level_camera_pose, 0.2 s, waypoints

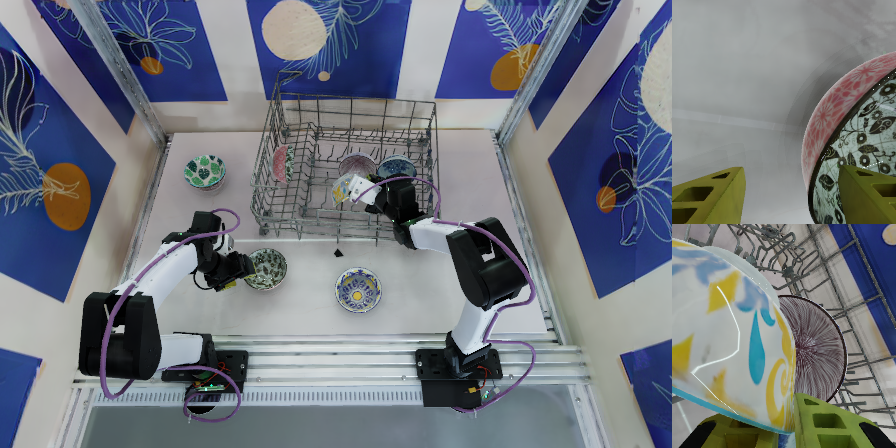R 76 822 618, -42 35 83, 42 -73 53, 6. L -258 907 370, 31 94 10, 88 -33 33, 45. Camera 960, -1 86 51, 100 1 0
R519705405458535583542427553006 L436727342531594510588467533045

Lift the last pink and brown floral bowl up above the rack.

R517705405457537582541427554000 L436727344532594513589466531046
